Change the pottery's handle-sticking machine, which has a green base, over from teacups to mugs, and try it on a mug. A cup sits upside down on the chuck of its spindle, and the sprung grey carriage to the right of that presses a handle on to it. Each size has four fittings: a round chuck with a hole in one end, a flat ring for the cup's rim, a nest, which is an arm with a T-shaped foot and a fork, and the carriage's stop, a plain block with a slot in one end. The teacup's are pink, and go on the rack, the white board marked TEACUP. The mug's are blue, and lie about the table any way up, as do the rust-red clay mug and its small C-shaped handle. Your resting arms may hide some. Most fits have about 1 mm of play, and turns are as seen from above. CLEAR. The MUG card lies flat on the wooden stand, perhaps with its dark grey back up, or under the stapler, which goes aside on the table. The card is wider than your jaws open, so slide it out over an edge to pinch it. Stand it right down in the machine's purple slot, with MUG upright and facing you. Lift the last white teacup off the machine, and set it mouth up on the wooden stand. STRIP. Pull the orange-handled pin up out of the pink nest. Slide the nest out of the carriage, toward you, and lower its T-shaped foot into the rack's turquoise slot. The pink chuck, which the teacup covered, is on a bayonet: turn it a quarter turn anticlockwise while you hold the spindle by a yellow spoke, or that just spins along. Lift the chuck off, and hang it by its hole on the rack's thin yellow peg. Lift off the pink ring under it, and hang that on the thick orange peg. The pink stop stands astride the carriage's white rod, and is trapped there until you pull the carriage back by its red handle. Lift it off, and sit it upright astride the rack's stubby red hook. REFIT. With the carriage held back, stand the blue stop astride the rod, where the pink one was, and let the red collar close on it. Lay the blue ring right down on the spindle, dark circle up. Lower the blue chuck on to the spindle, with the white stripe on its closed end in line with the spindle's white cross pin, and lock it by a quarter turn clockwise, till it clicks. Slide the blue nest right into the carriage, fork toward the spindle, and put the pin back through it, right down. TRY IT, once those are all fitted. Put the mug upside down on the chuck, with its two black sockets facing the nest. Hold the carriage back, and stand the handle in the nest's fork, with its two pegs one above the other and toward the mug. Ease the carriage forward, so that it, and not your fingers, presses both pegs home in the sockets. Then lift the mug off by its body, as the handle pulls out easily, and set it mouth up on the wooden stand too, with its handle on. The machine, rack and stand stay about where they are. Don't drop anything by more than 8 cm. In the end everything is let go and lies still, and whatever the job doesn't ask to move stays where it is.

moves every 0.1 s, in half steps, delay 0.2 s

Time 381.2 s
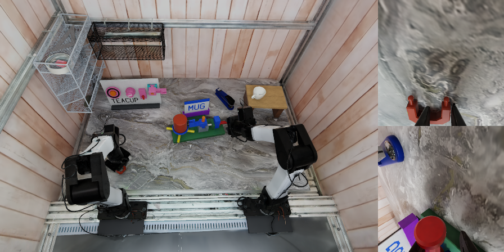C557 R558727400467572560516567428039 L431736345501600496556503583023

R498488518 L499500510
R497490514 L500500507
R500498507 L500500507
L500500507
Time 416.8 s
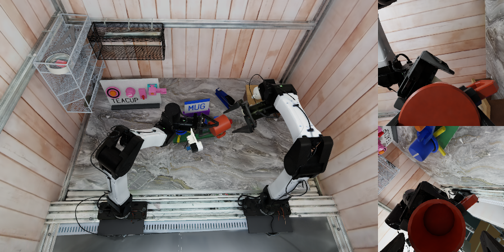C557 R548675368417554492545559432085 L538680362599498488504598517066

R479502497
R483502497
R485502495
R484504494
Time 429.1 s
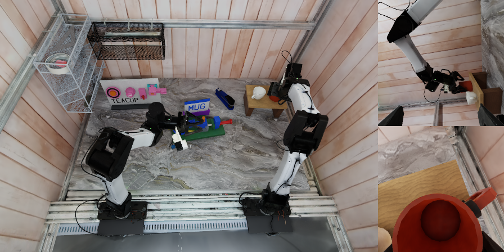C557 R623699427517584552594502466079 L523681364599498488504598517080

R480420448
R481414457500498500500
R485412474506498498500
R484414479509498499500
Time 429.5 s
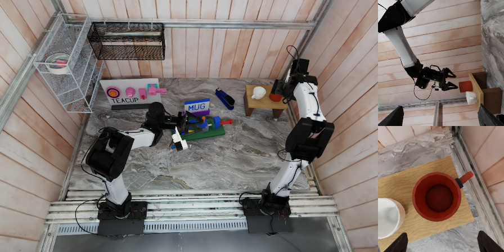C557 R622687419517584552594502466079 L523681364599498488504598517080

R488438486508498497500
R489460491
R490478492
R492482496
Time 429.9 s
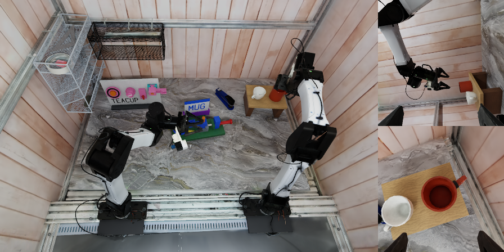C557 R621677417517582554594502466079 L523681364599498488504598517080

R492482496
R493480497
R493480497
R494482499
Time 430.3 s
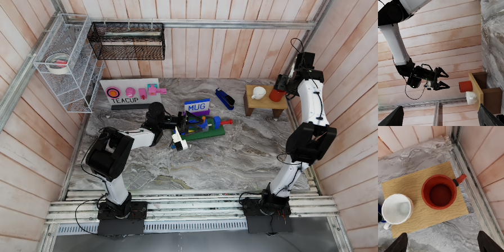C557 R620677417517583554594502466079 L523681364599498488504598517080

R498484501
R501490502
hold
hold
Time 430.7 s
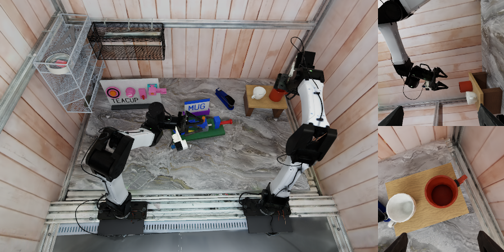C557 R619674416517581556594502467079 L523681364599498488504598517080

R500504500
R500504500
R500504500
R500504500
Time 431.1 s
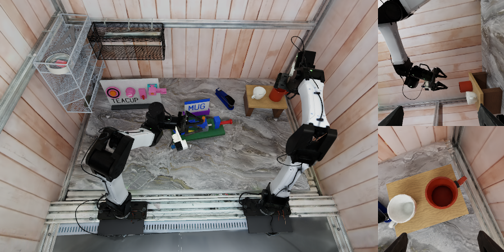C557 R620674416518581556594502467079 L523681364599498488504598517080

R500504500
R500504500
R500504500
R500504500
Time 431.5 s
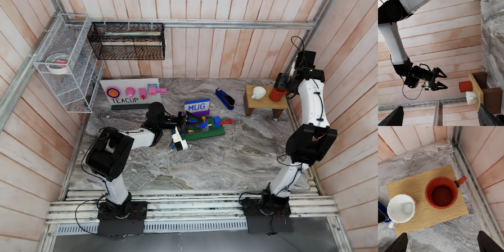C557 R620674416518581556594502467079 L523681364599498488504598517080

R500504500
hold
R500504500
hold
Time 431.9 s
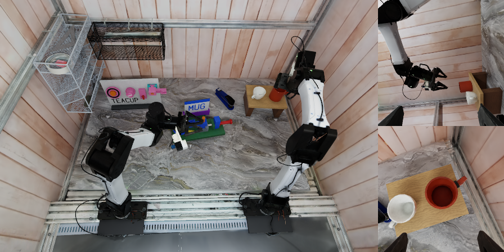C557 R620674416518581556594502467079 L523681364599498488504598517080

R500504500
done
